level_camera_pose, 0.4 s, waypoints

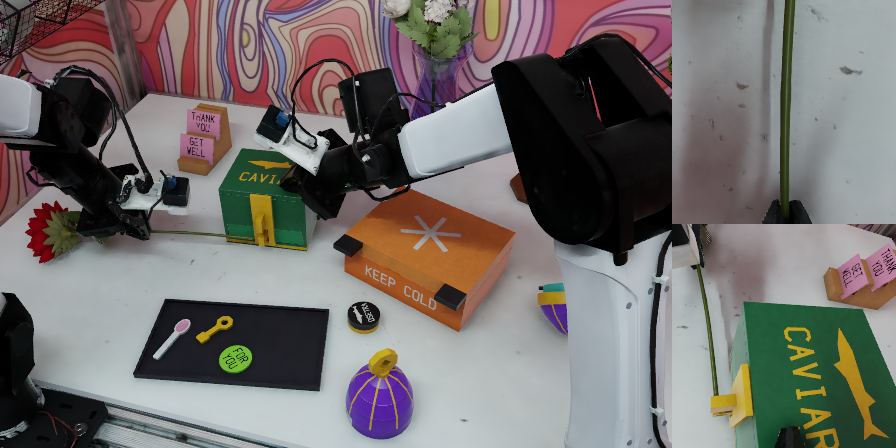R -65 453 634, -71 53 47, 33 -33 88, 0. L -280 530 624, 29 91 29, -1 30 -95, 3. Camera 566, 0 64 77, 100 0 0
R484613408429553547533467588000 L430632406529591529499530405003

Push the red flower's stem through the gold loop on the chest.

R483615408429553547534466588000 L433632406529591529500530405000
